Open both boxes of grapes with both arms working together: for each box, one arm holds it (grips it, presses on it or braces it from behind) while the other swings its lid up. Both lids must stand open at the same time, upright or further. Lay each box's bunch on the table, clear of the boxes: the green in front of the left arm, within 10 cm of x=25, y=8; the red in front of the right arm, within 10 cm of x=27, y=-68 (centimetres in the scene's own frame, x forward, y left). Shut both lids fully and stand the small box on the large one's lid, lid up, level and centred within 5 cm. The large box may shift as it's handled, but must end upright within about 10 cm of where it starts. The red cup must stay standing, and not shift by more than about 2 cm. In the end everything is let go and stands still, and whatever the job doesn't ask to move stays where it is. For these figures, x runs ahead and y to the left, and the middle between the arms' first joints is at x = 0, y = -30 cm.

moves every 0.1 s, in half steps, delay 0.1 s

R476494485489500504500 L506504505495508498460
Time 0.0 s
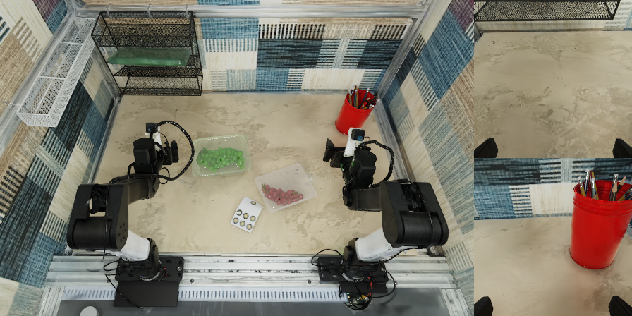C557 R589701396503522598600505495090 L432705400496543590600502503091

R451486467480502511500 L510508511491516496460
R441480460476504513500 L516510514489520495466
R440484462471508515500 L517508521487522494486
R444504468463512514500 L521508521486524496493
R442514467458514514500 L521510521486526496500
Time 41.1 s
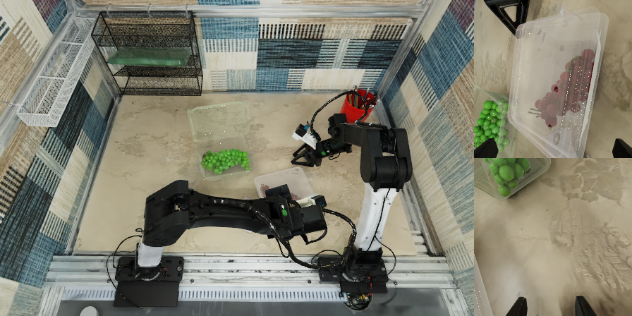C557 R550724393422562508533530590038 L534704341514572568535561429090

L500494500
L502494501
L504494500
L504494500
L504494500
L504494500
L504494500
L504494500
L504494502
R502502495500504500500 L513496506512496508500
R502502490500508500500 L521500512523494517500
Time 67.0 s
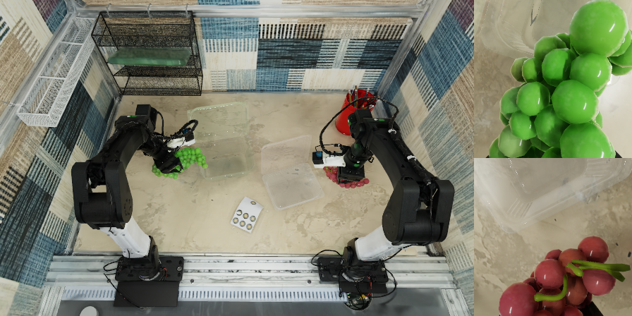C557 R583705363491600504517498599045 L448707377537592513548493412065

R566528495493490501500 L462516463508498493500
R582534498493492501500 L453526453505496494500
R571546499493494501500 L443530452506494496500
R550552501493492501500 L443530456509494495500
R533556500495492502504 L447532458511496496500
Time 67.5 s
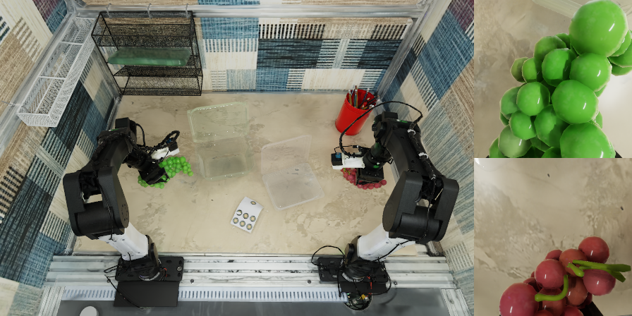C557 R597708363492600504516498599045 L436712371536592517553495415065

R522566495493494501500 L450532460510496498500
R517568492492496503500 L459530464510498498500
R510566493493496501500 L468526468510500498500
R507556494495498502500 L477518474508500497500
R505552494 L486516478504504502500
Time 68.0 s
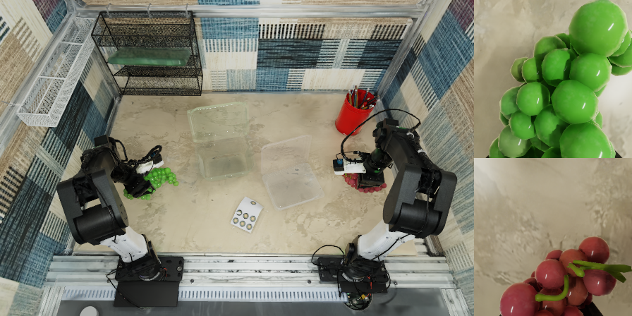C557 R599716364492600503513498599045 L423720365533592522558498419065

R505550494495500502500 L492516479500506504500
R504548491492500503500 L496518476496508505500
R504546491492500503500 L495522472491506505500
R503542488492500503500 L495522472491504505500
R503540488492502503500 L496524470489502506500
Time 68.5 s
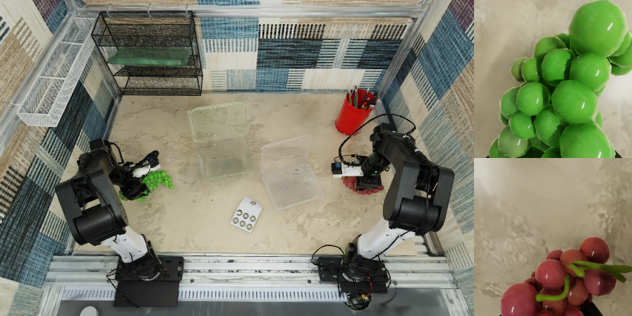C557 R600721365492600504512497599045 L420721364529593522555503417065

R502540486492502503500 L496526470487502505500
R502540486492502503500 L496528470487502505500
R503536484490502502500 L500524471488502501500
R502530486490502502500 L503518473492500499500
R502526486490502502500 L507514475493500497500
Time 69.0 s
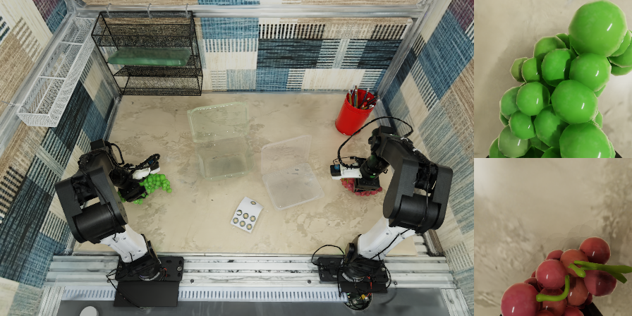C557 R600724365492600505512496599045 L418723363525595519554503416065

R501524483490502502500 L509514475493498497500
R502524481490502502500 L511514476493498497500
R502524481489502504500 L511514476493498497500
R501520483490502502500 L509508480494498495500
R500510489495500502500 L505502489
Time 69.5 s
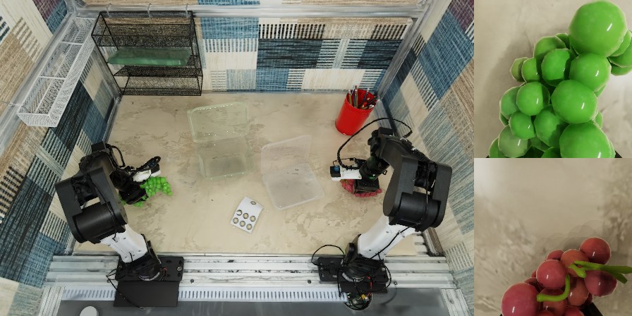C557 R600727364491600502512499599045 L418725361525595517554501416065

R499504493 L502498495
L504498495
L503498497
L503498499
hold
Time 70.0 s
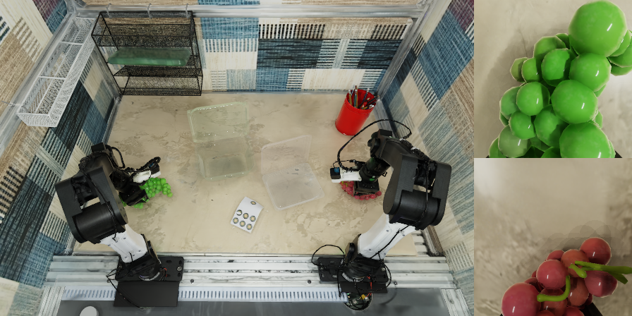C557 R600728363491600501512501599045 L418725360525595516554500416065

R500498500500500500524 L502498501500500500524
R500498500500500500524 L502498501502500501524
R500498500500500500515 L502498501502500501515
hold
hold
